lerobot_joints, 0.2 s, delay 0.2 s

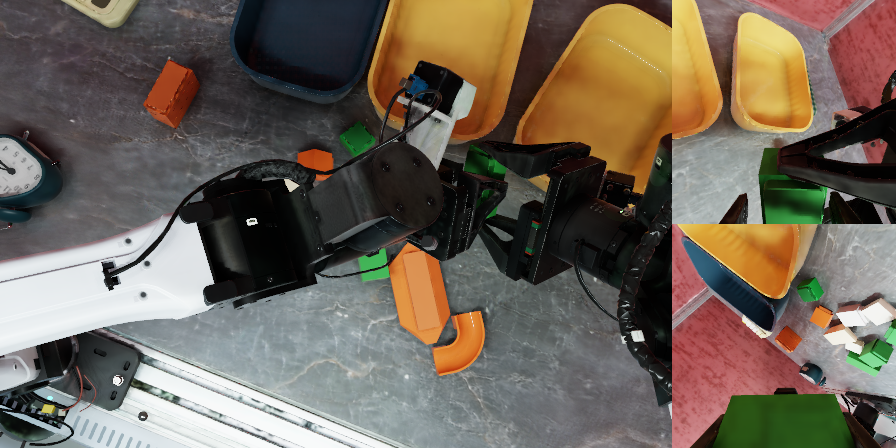R joints 21 85 65 -31 -38 94, 320 -73 196, 26 75 -61, -76 -24 -61, 63. L joints -50 92 65 -4 -4 -49, 317 -61 195, 59 -61 -52, -24 -76 61, 49. Camera 154 22 743, 14 4 -99, 36 -93 2
{"right_j1.pos": 20.7, "right_j2.pos": 85.0, "right_j3.pos": 65.5, "right_j4.pos": -30.5, "right_j5.pos": -38.2, "right_j6.pos": 94.5, "right_grip.pos": 66, "left_j1.pos": -50.1, "left_j2.pos": 92.4, "left_j3.pos": 65.2, "left_j4.pos": -4.1, "left_j5.pos": -4.1, "left_j6.pos": -48.6, "left_grip.pos": 52}

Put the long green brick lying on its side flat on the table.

{"right_j1.pos": 20.7, "right_j2.pos": 85.0, "right_j3.pos": 65.5, "right_j4.pos": -30.5, "right_j5.pos": -38.2, "right_j6.pos": 94.5, "right_grip.pos": 23, "left_j1.pos": -49.9, "left_j2.pos": 92.5, "left_j3.pos": 65.4, "left_j4.pos": -3.7, "left_j5.pos": -3.9, "left_j6.pos": -48.6, "left_grip.pos": 52}
